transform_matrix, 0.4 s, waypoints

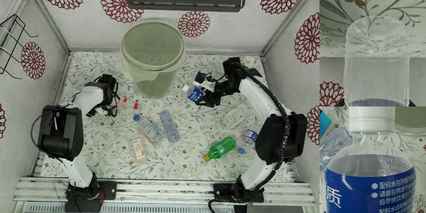R 381 -148 133, 7 64 -76, 95 -28 -14, 59. L 354 393 83, 12 78 -61, -99 15 0, 58. Camera -25 38 860, 44 -1 -90, 1 -100 2
right matrix: 0.305 0.949 0.074 0.381 0.713 -0.280 0.643 -0.148 0.631 -0.144 -0.762 0.133; gripper: 0.059
left matrix: -0.087 -0.989 0.117 0.354 -0.603 0.145 0.784 0.393 -0.793 -0.002 -0.610 0.083; gripper: 0.058

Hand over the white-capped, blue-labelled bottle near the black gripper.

right matrix: 0.239 0.969 0.057 0.344 0.544 -0.182 0.819 -0.096 0.804 -0.165 -0.571 0.170; gripper: 0.043
left matrix: -0.081 -0.990 0.113 0.354 -0.613 0.139 0.778 0.393 -0.786 -0.006 -0.618 0.084; gripper: 0.045
